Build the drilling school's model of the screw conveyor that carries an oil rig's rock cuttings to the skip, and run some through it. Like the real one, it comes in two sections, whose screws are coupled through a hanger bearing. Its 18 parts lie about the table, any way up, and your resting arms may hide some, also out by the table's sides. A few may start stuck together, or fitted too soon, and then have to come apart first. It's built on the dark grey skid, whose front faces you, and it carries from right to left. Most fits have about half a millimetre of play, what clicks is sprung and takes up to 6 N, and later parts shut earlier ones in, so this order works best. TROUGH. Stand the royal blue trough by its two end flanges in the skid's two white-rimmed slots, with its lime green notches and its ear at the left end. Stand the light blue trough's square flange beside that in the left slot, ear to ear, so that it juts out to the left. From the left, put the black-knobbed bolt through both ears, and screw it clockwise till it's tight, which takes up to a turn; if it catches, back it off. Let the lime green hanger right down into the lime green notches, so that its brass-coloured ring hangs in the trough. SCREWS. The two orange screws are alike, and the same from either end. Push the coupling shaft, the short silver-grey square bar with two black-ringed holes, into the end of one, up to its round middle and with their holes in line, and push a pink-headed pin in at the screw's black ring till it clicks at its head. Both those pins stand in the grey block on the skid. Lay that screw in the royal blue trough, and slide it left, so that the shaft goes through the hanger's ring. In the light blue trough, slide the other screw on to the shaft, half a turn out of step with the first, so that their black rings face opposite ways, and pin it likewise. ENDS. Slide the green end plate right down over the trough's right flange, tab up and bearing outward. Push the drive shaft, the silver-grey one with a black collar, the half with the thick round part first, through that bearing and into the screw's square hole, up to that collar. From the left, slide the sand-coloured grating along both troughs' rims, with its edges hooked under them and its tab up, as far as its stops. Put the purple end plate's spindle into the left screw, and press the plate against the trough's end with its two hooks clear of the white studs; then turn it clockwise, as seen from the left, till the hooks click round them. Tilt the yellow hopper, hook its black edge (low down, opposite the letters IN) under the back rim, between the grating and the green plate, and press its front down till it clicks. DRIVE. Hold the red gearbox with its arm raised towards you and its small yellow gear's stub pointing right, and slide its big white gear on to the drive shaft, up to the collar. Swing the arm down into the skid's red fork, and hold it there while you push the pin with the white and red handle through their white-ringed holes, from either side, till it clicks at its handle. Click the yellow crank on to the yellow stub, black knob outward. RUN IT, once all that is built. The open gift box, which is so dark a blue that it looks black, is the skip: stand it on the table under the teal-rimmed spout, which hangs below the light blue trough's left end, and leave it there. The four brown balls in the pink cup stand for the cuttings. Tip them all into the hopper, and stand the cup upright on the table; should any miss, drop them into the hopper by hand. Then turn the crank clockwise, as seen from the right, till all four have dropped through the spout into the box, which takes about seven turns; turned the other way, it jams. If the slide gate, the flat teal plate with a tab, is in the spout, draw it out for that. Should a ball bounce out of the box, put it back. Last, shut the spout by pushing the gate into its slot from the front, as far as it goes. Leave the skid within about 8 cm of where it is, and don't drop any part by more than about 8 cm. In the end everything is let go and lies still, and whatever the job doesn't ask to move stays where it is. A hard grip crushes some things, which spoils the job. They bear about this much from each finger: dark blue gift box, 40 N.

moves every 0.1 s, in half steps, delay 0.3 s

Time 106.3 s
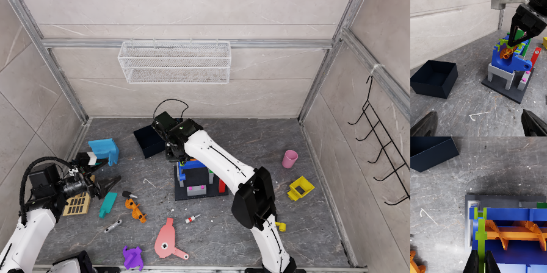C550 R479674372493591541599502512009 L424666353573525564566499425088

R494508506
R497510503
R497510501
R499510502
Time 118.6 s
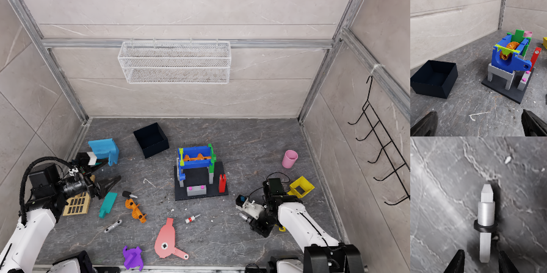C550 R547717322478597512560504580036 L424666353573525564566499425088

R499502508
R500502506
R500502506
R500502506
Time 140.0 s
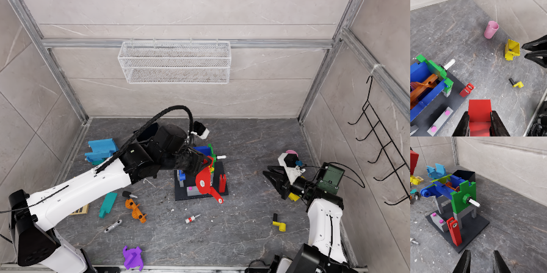C550 R552666351428523566568501574024 L506653353570560539564469430022

L570420549540534457490
L565430545536536457490
L566442554534540457490
L556468557527538463490
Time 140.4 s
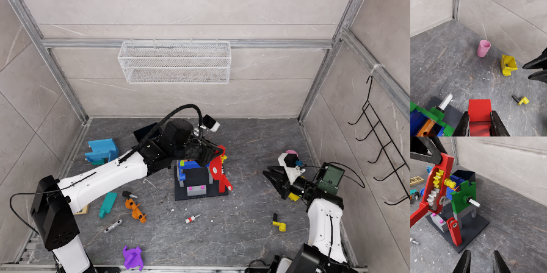C550 R552666351428523566568501574024 L516655364581547536552472419022

L546484550522538467490
L540482537519538470490
L534460518519532470490
L532454517520528473490
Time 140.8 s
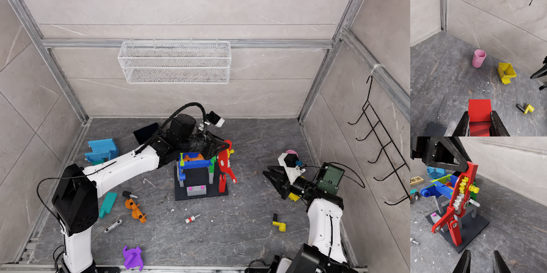C550 R552666351428523566568501574024 L522659373588538528540472413022

L524458527521520475490
L520466534519518477490
L514468532520514479490
L509472537519508481490
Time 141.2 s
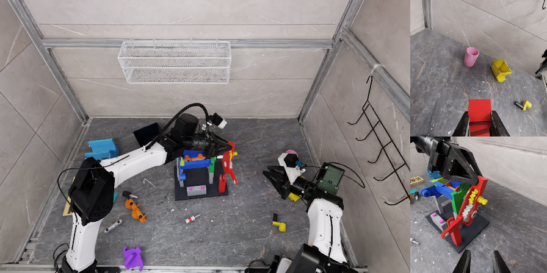C550 R552666351428523566568501574024 L526666376593534513525467409022

L506472538520506484490
L504476537518504485490
L509474524516508484490
L514474513513512486490
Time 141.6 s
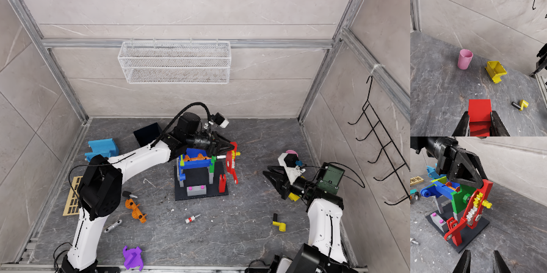C550 R552666351428523566568501574024 L528668379595530507518466408022

L516474510513514486490
L516468510514514484490
L513470505511512485490
L512472502511510487490
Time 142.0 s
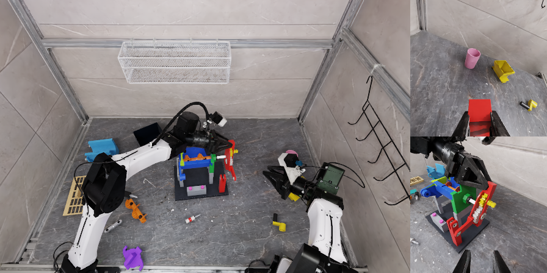C550 R552666351428523566568501574024 L527671383595531509519467408022

L513472500511510487490
L513472500511508487490
L513472500511508487490
L512472502511508487490
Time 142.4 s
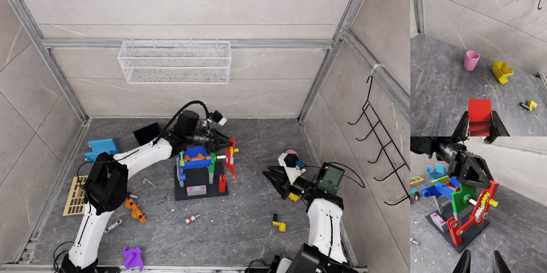C550 R552666351428523566568501574024 L527670384596529507516467407022

L510474501510506489490
L508478501509504492490
L505480498506502494490
L505480498506502496490
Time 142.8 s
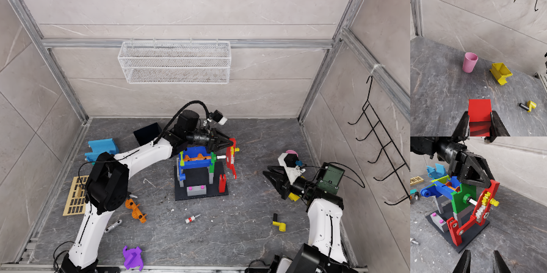C550 R552666351428523566568501574024 L528670384596526505514468406022

L503482499
L503488499
L501492498
L501496498
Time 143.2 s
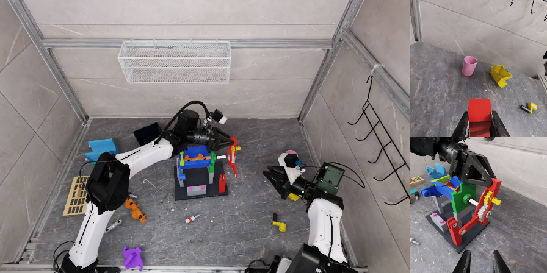C550 R552666351428523566568501574024 L529668384597524505512470405022

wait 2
L494494500501500498490
L489492501502500494490
L485494499
L479500499
L473500499
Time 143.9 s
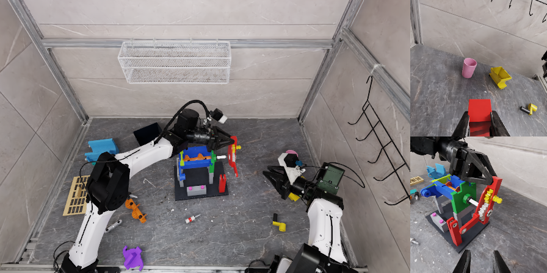C550 R552666351428523566568501574024 L529667384597523504511471405022

L470494500
L469486498
L468488495
L473488493
